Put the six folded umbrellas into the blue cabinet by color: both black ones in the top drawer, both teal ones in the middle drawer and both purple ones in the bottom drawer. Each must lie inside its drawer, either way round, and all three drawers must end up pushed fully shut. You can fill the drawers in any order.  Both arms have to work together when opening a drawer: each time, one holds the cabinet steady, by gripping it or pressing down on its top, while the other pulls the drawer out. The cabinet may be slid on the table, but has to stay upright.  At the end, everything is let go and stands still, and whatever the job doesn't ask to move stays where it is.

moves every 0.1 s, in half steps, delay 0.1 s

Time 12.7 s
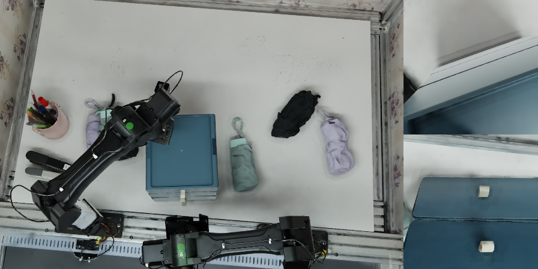C575 R491824284500585552400503495057 L472804341516595527595493471003

R477548529517500504500 L513522473483506490500
R479538528515500505500 L513524471481506492500
R483532528514502503500 L513526471481506494500
R487526527514502503500 L511528471479506494500
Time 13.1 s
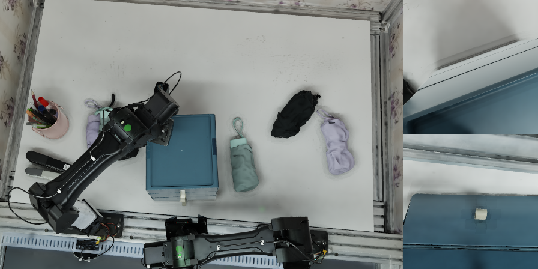C575 R490831284498585553400501495057 L472804341517594529595491470003

R487522527514502501500 L511530471479506494500
R491518527514502499500 L511530471479506496500
R491512531514502499500 L511536469479506496500
R494510537514502499500 L511542469478506496500
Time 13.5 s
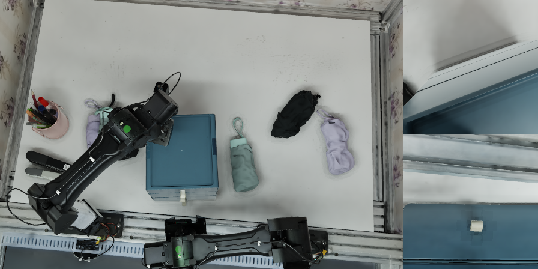C575 R489835284497585553400500495057 L472804342518594530595491470003

R496510541514502497500 L509548469478506496500
R496508541514502497500 L509550469476506498500
R496504539514502497500 L509550469474506501500
R498502536514504497500 L509550469472506503500
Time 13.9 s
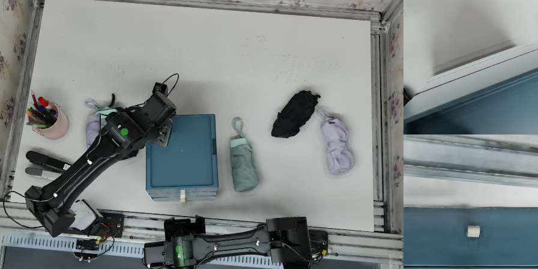C575 R488836285496585553400499493057 L473804342521593532595489470003

R499500534514504497500 L509550467472506503500
R501500534514504497500 L509550467472506503500
R501500534514504497500 L507550467472506503500
R501500530512504497500 L507550467472506503500
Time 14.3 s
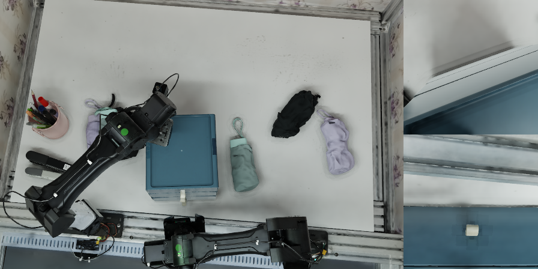C575 R488836286496584554400499494057 L473804342521592532595489470003

R500500520510502497500 L506550465472506503500
R499498510506500499500 L506550465470506503500
R498498504 L506550465470506503500
L506550465470506503500
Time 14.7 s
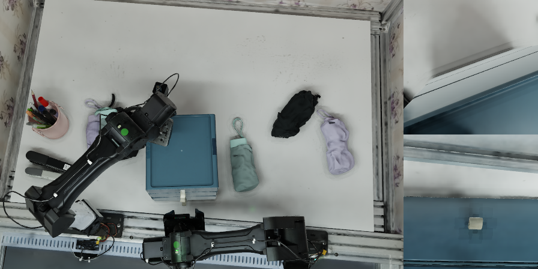C575 R488836289498581558400501495057 L473804342521592533595489470003

L506550465470506503500
L506550465470506503500
L506550465470506503500
R499496510 L506550465470506503500
R498494524498504500500 L506550465470506503500
R496492535 L506550465470506503500
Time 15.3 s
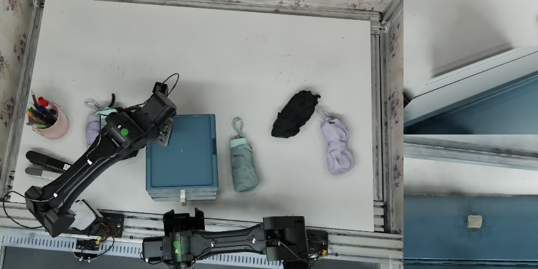C575 R488836290498581558400501495057 L473804342521592533595489470003

R492490535498504500500 L506550465470506503500
R489490525 L506550465470506503500
R486490518 L506550465470506503500
R485492512 L506550465470506503500
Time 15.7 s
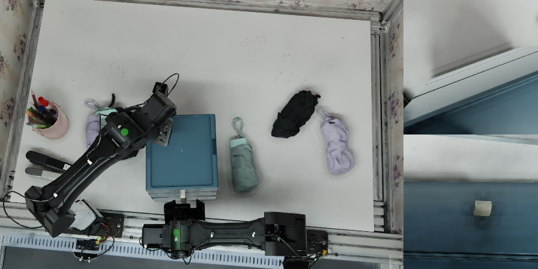C575 R489836296501581558400503498057 L473804342521592533595489470003

R487494511 L506550465470506503500
R485494512 L506550465470506503500
R487494511 L506550465470506503500
R487494507496498504460 L506550465470506503500
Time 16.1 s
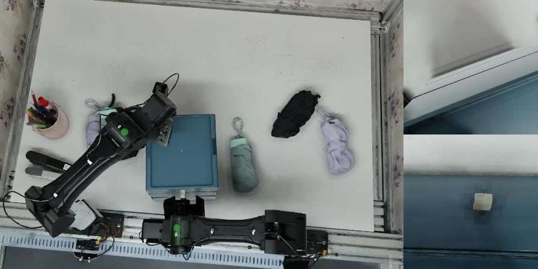C575 R488836299501581558400503498057 L473804342521592533595489470003

R488494503496498504460 L506550465470506503500
R488492503498498504463 L506550465470506503500
R494492503500500502482 L504550463470506505500
R496492502500500502488 L504550463470506505500
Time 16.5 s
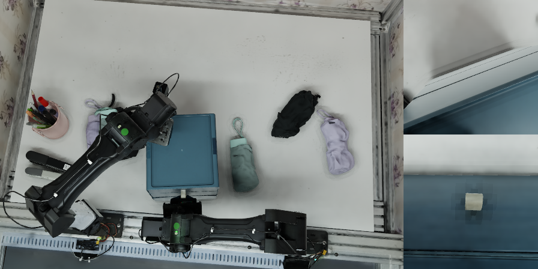C575 R487836299500582557400502497014 L473804342522592533595488470003

R496492502500500502488 L504550463470506505500
R496492502500500502488 L504550463470506505500
R496492502 L504550463470506505500
R496492502 L504550463470506505500
R497492470 L504550463470506505500
R494492440 L502550462470508505500
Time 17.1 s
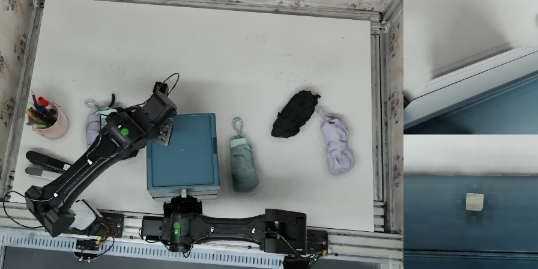C575 R488836299501582557400503497014 L473804342522592533595488470003

R495492436 L502550462470508505500
R496492420 L502550462470508505500
R497492414 L502550462470506505500
R496492422 L502550462470506505500
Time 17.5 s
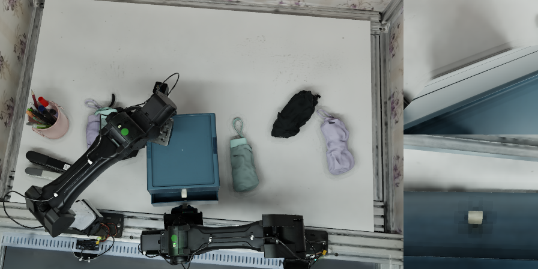C575 R488836291502582557400503498013 L473804342522592533595488470003

R496492418 L502550462470508505500
R495492414 L502550462470508505500
R494492422 L502550462470508505500
R494492420 L502550462470508505500
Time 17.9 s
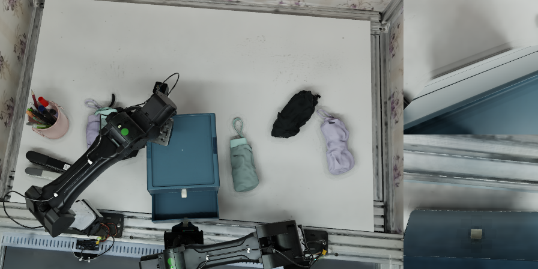C575 R489836277502582557400504499013 L473804342522592533595488470003

R494492424 L502550462470506505500
R494492424 L502550462470506505500
R494492444503498506490 L502550462470508505500
R495492454503498506490 L502550462470508505500
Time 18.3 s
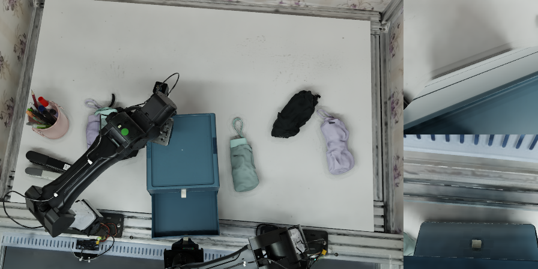C575 R489836268503582557400504499013 L473804343522592533595488470003

R494492458503498506490 L502550462470508505500
R494494458503498506490 L502550462468508505500
R494494460503498506490 L502550462468508505500
R495494466503496506490 L502550460468508505500
